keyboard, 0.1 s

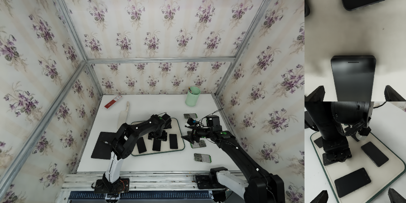R 202 723 383, -76 54 36, 43 0 90, 78. L 28 858 395, 0 100 1, 99 0 -13, 78. Camera 899, -1 75 67, 100 1 0

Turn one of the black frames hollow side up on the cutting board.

L> f3 x1
